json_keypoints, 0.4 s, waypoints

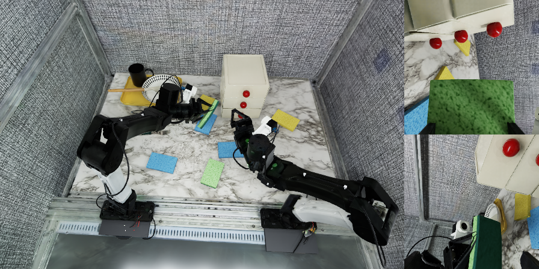R 283 -93 248, 95 30 -8, 0 -26 -97, 91. L 366 9 187, 29 -90 -32, -15 -38 91, 56. Camera -200 6 900, 54 3 -84, 5 -100 0
{"right": {"points": [169.0, -129.1, 257.0, 282.9, -78.7, 301.4, 283.1, -107.2, 193.7]}, "left": {"points": [331.4, 117.3, 226.1, 359.7, -5.3, 222.2, 371.5, 23.4, 152.3]}}

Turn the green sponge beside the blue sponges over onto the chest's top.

{"right": {"points": [155.2, -116.0, 256.9, 271.2, -80.0, 310.2, 270.9, -89.3, 197.8]}, "left": {"points": [339.0, 89.2, 254.4, 371.7, -27.5, 259.9, 374.3, -23.0, 224.7]}}
